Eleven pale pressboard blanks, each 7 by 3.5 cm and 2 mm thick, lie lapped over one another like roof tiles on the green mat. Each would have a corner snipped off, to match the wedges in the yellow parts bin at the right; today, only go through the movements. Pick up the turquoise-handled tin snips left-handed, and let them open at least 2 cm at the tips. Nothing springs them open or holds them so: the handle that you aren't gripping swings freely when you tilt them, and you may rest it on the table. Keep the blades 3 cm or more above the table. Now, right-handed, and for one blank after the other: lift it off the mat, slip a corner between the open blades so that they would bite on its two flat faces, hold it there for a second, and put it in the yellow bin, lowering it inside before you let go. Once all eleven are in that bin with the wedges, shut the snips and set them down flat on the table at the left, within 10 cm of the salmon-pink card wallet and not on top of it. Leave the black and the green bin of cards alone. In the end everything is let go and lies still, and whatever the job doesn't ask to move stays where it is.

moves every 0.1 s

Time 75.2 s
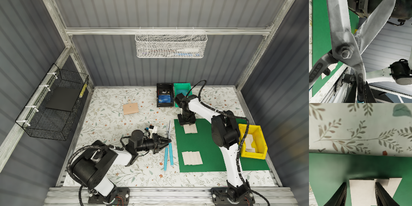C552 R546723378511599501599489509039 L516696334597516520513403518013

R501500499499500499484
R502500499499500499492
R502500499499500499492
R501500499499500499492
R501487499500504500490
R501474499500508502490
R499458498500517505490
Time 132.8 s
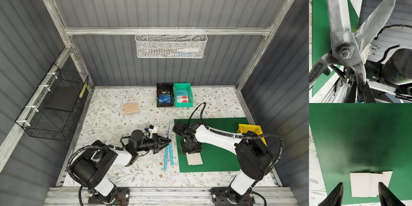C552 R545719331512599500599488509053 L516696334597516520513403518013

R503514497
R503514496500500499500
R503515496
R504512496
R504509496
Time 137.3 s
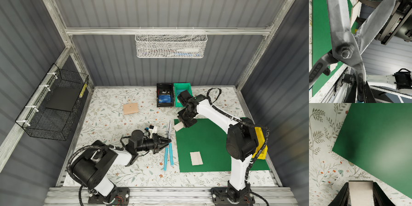C552 R537705366486599509553515417035 L516696334597516520513403518013

R471484504501503505490
R477485503501502504490
R483486504501501503490
R485486504502501503490
R488487503502500503490
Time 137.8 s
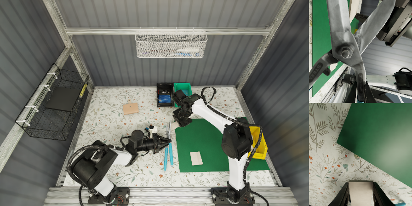C552 R531704366485598509551515415035 L516696334597516520513403518013

R490487504502500503490
R492488505502500503490
R492488505502500503490
R493488505502499503490
R493488505503499503490
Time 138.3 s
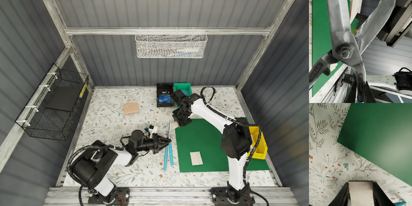C552 R531703366485598509551516415035 L516696334597516520513403518013

R493489504502499503490
R495494502
R496496500
R498499499
hold
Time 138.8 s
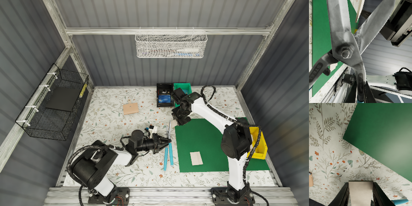C552 R529701367482598510551518416035 L516696334597516520513403518013

hold
hold
hold
hold
hold
hold
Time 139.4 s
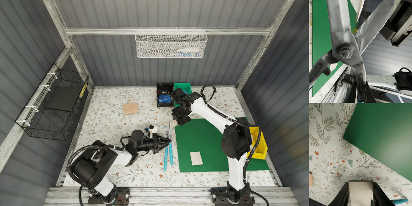C552 R529701367482598510551518416035 L516696334597516520513403518013

hold
hold
hold
hold
hold
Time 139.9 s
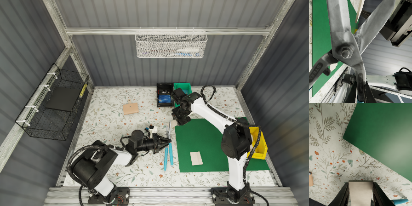C552 R529701367482598510551518416035 L516696334597516520513403518013

R513503499500499499490
R526505499501497499490
R549503496502492497490
R567491498505488498490
R575478498508483498490
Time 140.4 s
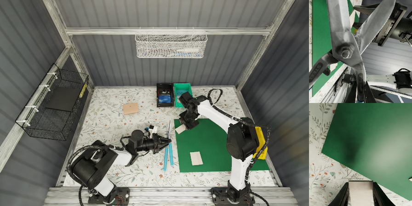C552 R545707363487599504556510418035 L516696334597516520513403518013

R575474496509479498490
R573478492508475496490
R574483487506473494490
R576486485505473493490
R577486484505472493490
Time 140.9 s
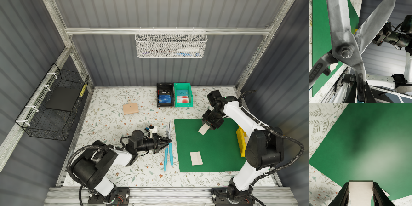C552 R576701360490599506573512433035 L516696334597516520513403518013

R577485483505472492490
R577486483505471491490
R577486482505471491490
R577487482504471491490
R577487482504470490490
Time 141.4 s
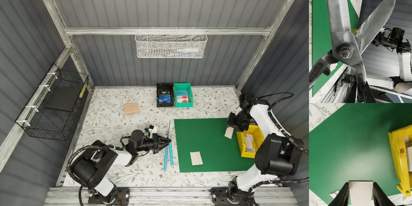C552 R607698355495600508588508453035 L516696334597516520513403518013

R576487482504470490490
R572495485505470490490
R570504488505472490490
R549521496505477492490
R530538501503483494490
